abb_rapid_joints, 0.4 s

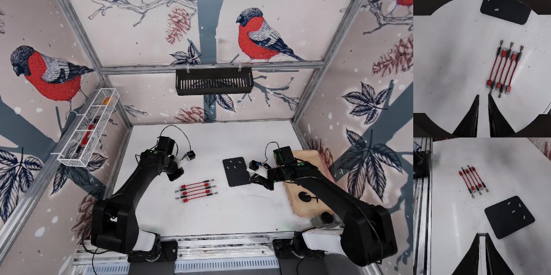R joints 14 76 50 -39 -37 -53, 255 -136 143, 17 68 -71, 97 -26 -1, 12. L joints -12 84 65 -51 14 48, 306 199 145, 26 -29 -92, -87 -48 -10, 16. Camera -101 73 891, 64 0 -77, -2 -100 -1
T_ROB_R: MoveAbsJ [13.7,76.1,49.7,-39.0,-37.2,-52.7], vmax, fine, tool0;
T_ROB_R: g_MoveTo 11.8;
T_ROB_L: MoveAbsJ [-11.7,83.6,64.6,-51.4,14.1,48.1], vmax, fine, tool0;
T_ROB_L: g_MoveTo 15.5;

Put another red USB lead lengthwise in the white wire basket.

T_ROB_R: MoveAbsJ [13.7,75.9,49.6,-38.9,-37.2,-52.7], vmax, fine, tool0;
T_ROB_R: g_MoveTo 0.0;
T_ROB_L: MoveAbsJ [-17.3,93.7,63.4,-42.6,22.9,53.6], vmax, fine, tool0;
T_ROB_L: g_MoveTo 15.2;
